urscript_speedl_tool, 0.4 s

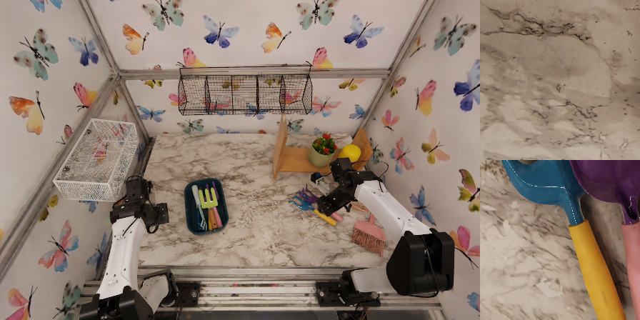R 319 769 378, -8 99 15, 86 -1 50, 52. L -304 753 334, -9 92 37, 97 0 23, 59. Camera 894, 0 79 62, 100 1 0

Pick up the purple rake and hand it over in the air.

speedl(in_tool([-0.114, 0.150, -0.026, 0.07, -0.01, -0.18]), a=5) # right
rq_move(112) # right
speedl(in_tool([0.000, 0.000, 0.000, 0.00, 0.00, 0.00]), a=5) # left
rq_move(90) # left
